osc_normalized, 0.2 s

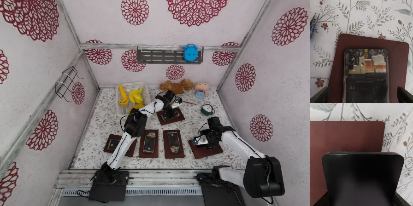R 221 -277 54, 21 6 -98, 94 25 22, 73. L 459 -80 47, 23 -45 -86, -89 -45 -1, 92. Camera -135 67 876, 64 -1 -77, 1 -100 2

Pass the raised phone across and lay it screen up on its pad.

[-0.007, -0.007, -0.028, -0.008, 0.045, 0.005, 0.29, 0.000, -0.002, -0.002, -0.003, -0.003, 0.000, -1.00]
